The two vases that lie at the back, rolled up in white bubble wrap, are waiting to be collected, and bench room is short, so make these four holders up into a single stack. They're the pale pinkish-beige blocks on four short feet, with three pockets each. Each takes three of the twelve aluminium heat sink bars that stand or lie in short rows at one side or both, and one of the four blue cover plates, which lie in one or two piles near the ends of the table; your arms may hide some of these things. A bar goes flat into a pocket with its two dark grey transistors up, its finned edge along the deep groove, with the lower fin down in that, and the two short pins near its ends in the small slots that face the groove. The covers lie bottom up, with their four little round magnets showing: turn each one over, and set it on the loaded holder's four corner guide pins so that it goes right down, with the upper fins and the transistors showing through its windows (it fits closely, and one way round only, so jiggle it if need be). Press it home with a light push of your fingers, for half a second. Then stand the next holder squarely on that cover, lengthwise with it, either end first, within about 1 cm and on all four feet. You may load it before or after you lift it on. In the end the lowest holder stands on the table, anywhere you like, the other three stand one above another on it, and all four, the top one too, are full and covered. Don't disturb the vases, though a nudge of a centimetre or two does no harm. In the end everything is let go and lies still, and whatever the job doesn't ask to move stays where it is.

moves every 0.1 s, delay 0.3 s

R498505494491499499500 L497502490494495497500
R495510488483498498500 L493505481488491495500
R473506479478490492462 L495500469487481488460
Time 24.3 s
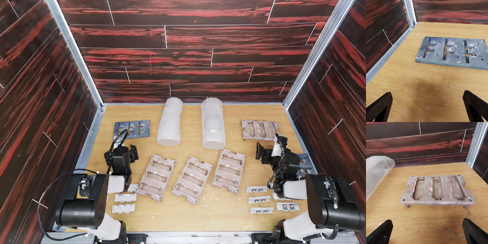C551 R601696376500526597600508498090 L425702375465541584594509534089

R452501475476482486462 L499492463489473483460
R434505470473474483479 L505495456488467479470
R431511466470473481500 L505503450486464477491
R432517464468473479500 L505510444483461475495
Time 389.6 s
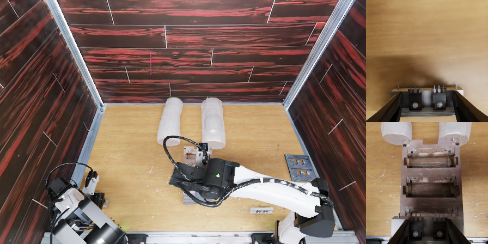C551 R516666323495584554600507500044 L407719318502595532600499496061

R497511500
R497510500
R497508500
R499509500
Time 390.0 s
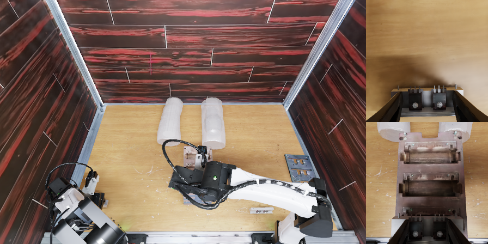C551 R516670323496584554600505500044 L407719318502595532600499496061

R499508500
R501505499
R502504498
R504503497
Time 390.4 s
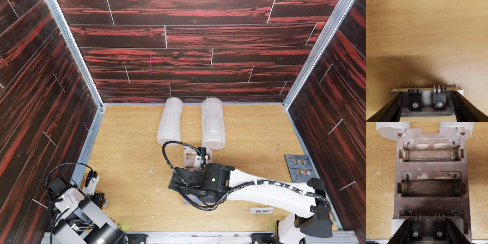C551 R516672323496584554600505500044 L407719318502595532600499496061

R504503496
R503503497
R501504498
R501504499
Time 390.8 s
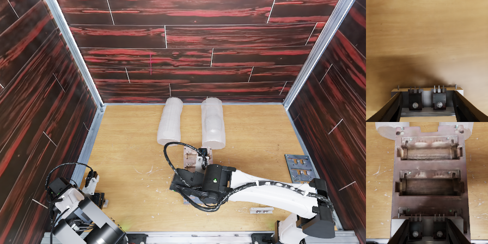C551 R517672322495584554600506500044 L407719318502595532600499496061

R501505500
R501505500
R501504500
R500503500
hold
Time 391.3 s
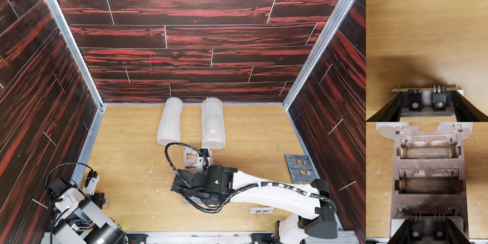C551 R517672321495584554600506500044 L407719318502595532600499496061

hold
hold
hold
hold
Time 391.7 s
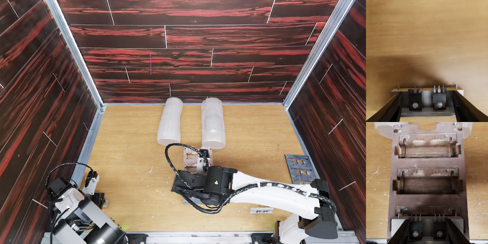C551 R517673321495584554600506500044 L407719318502595532600499496061

R500503500
R501506500
R501508500
R500508500
R500509500
R500508500
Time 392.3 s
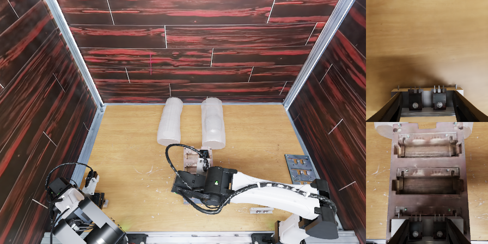C551 R517674321495584554600507500044 L407719318502595532600499496061

R500507500
R500507500
R500507500
R500507500
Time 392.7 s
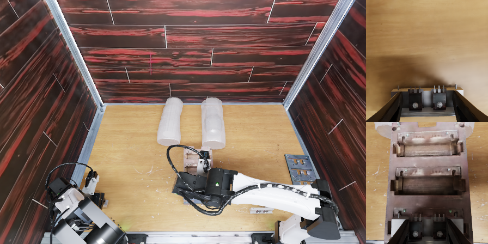C551 R517675322494583555600508500044 L407719318502595532600499496061

R500507500
R500507500
R500507500
R500507499
R500504500499499498519
R500502500499499498519
R500500500499499498518
R499498500
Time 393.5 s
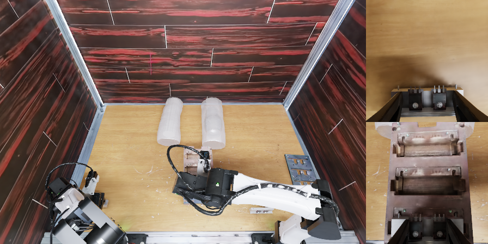C551 R517675322493583555600508500044 L407719318502595532600499496061

R499491500
R499484500498499497500
R499481500
R500483499499499498500
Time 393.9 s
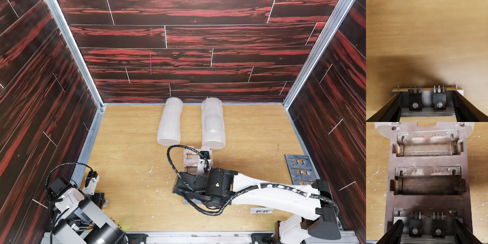C551 R517675322493583555600508500062 L407719318502595532600499496061

R509484492494497495500
R515480487490495493500
R535484481482494494500
R555496475476493494500
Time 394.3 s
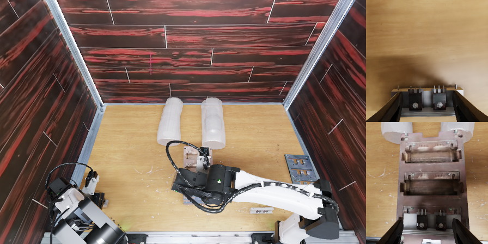C551 R516669322492583555600509500062 L407719318502595532600499496061

R573511473472493494500
R578515470472492497500
R571528471473491498500
R563539473475490498500
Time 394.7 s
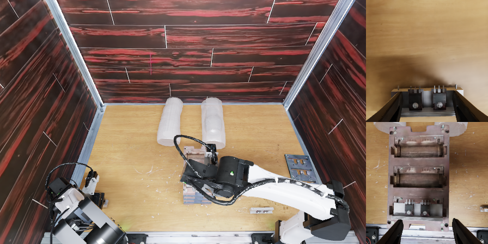C551 R526666319493590543600507500062 L407719318502595532600499496061

R558550474476488497500
R554553477477487498500
R551552480479487500500
R550551483481488502500
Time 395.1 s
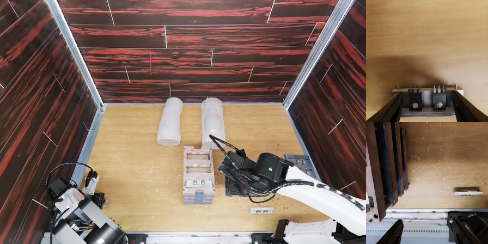C551 R552675313497598520600503499062 L407719318502595532600499496061

R546549486483491503500
R542547488485493503500
R528539492489494503500
R517534494492496503500
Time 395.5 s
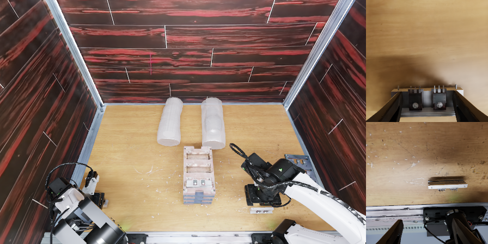C551 R574694307502600497600498499062 L407719318502595532600499496061

R505524496494495503500
R500518495495497503500
R497508497497497503500
R496503498498498503500
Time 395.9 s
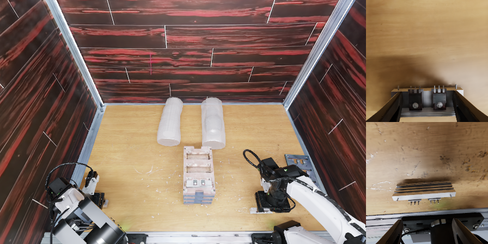C551 R585708304503599485600497497062 L407719318502595532600499496061

R496499498498498503500
R496499497497499503500
R497499496497499503500
R497499495497499503500
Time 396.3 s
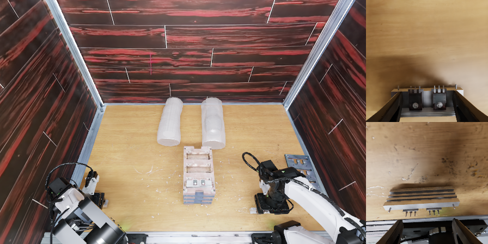C551 R586711304503599484600497499062 L407719318502595532600499496061

R497498495497499502500
R498498496497499501500
R499498496
R500498497
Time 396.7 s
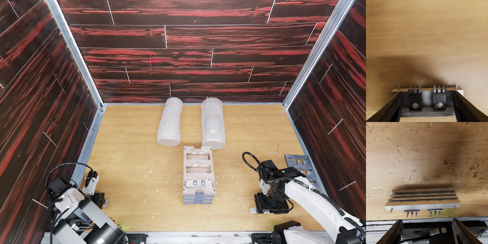C551 R585711304501599484600499499062 L407719318502595532600499496061

R500498499
hold
R500498501
R500499502
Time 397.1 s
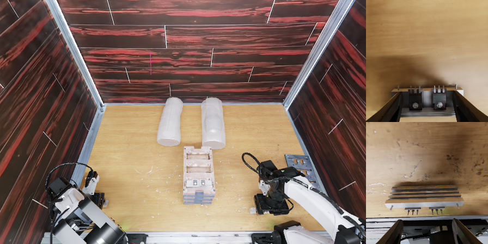C551 R585711302501598481600499500062 L407719318502595532600499496061

R499499503
R499499503
R500499503
hold
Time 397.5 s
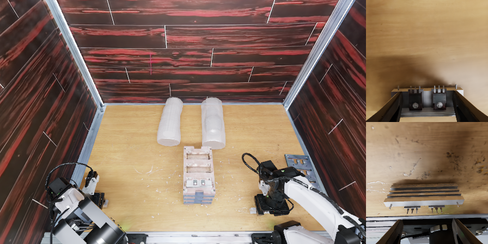C551 R585711302501598481600499500062 L407719318502595532600499496061

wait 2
R499505502501499500500
R497511503501497500500
R497516502500497500500
R498521500
R500518501
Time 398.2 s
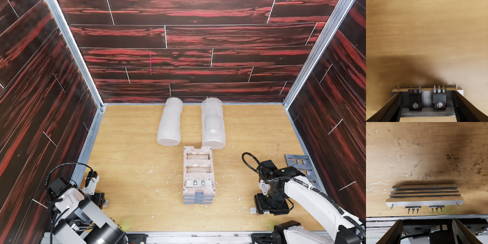C551 R585711303501598482600499500062 L407719318502595532600499496061

R500512505
R499506512
R500504517
R499501522
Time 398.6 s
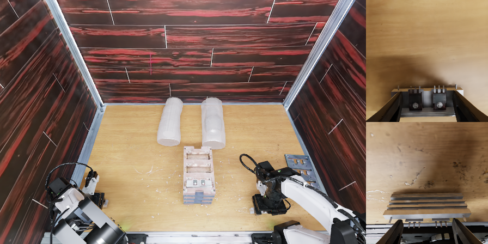C551 R584715304501598481600499501062 L407719318502595532600499496061

R499499525503499501500
R499500520503499501500
R500496518
R500493516
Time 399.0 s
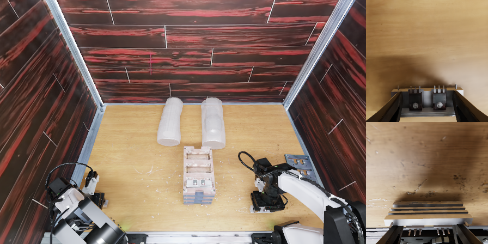C551 R584715307501598479600499502062 L407719318502595532600499496061

R500494513508499500500
R501498506514499500500
R503502501519499499500
R503505501522500499500
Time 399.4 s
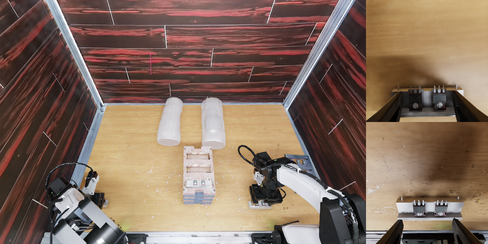C551 R583714314500598483600501502062 L407719318502595532600499496061

R502506504523500499500
R502507506524501499500
R502506508524502499500
R502505509525503499500
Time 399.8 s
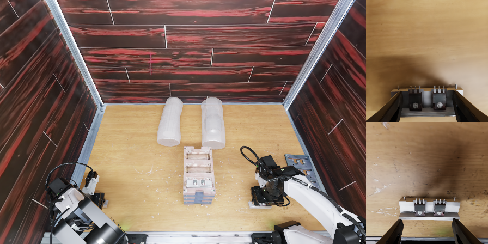C551 R583713314499600501600501504062 L407719318502595532600499496061

R502504509518503499500
R502504508511504499500
R503503509505504499500
R502505506503503499500
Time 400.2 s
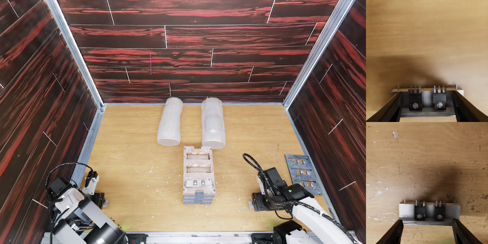C551 R583714314498597525600501506062 L407719318502595532600499496061

R502505505502502499500
R502505505502502499500
R502504504
R501502503
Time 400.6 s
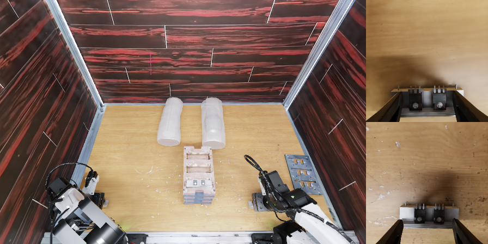C551 R584713315498595530600501505062 L407719318502595532600499496061

hold
hold
hold
hold
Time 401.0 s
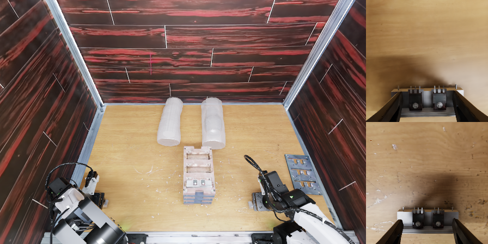C551 R584714316499595531600500503062 L407719318502595532600499496061

hold
R498489498499493500500 L501500500500500499460
R497478498499487500500 L501500500500500500460
R513471515502486500461 L502500499500500499460
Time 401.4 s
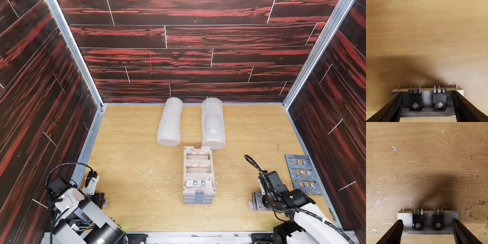C551 R584714316499595532600500503062 L407719318502595532600499496061

R529467533506487501461 L502500498500500499460
R553477543505492500478 L502500498500500499460
R561484548505491499500 L502500498
R566490552505491500500 L509488493497498496490
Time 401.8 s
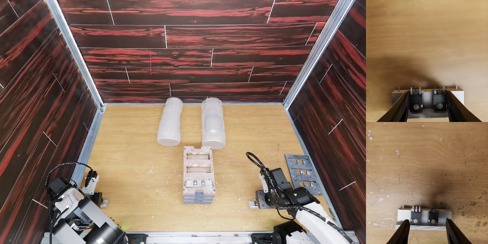C551 R587710319499594533600499505035 L406719319502595532600500496045

R567492556507491500500 L515476488494496492490
R568493558508491500500 L522460490495492493490
R570494557507493500500 L524449496496488496490
R568494555508494499500 L537444504499486500490
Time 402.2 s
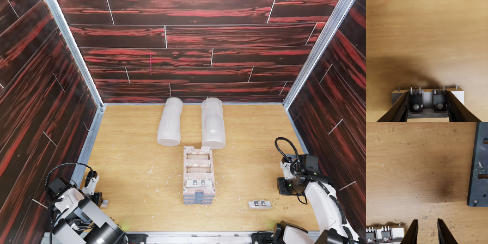C551 R611708329502596528600500496024 L408718318503595531600498496045

R565496552508496499500 L550446507499485501490
R545502539507496499500 L558449508500485501490
R529507529506496500500 L555451509501483502490
R510508516504496501500 L552451511503483502490
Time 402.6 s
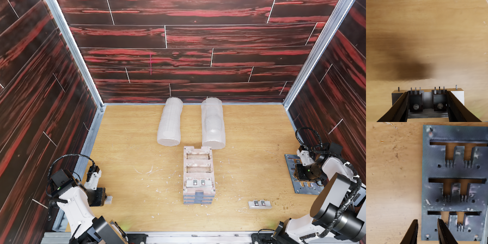C551 R634710344501596529600500495024 L418705319505595531600495499045

R501508509503496503500 L549450513505482502490
R499502508503496502500 L552449516506483502490
R498500507503497502500 L555447518507484502490
R497499506503497502500 L559447521508485501490
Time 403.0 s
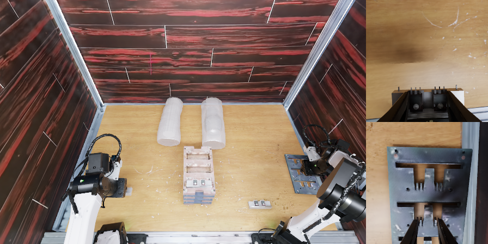C551 R644715351502595530600500495024 L441690322506595532600495495045

R497499505502497503500 L559446522509486501490
R497499505502497503500 L562446523510487499490
R496500504502497503500 L565446524512488498490
R497499504502498502500 L570457524512489498490
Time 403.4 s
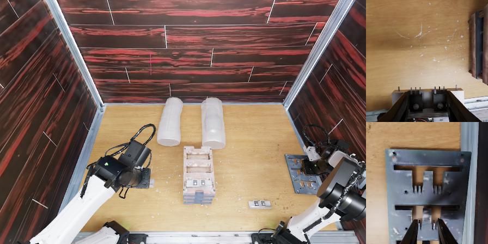C551 R644715351502595531600499495024 L465677326507595531600496493044

R499497503 L573467524511491498490
R500498502 L574478524510492498490
R501498502 L575481524510493497490
R501498501 L558489521511494496490
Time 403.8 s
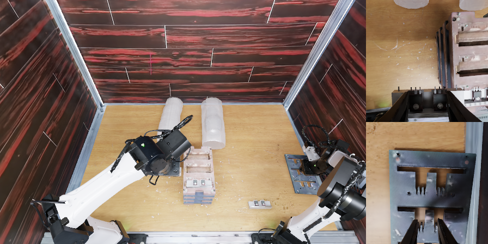C551 R643715352500595532600501497024 L491664331508593536600494494045

L542495517510495496490
L516501511509495498490
L507500511509496497490
L501500509508496498490
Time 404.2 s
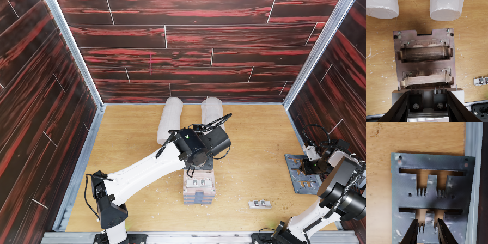C551 R643715353499594533600502498024 L516664336509592538600493494045

L497501507507497499490
L498491507508497497490
L499485508509497496490
L499480508509497495490
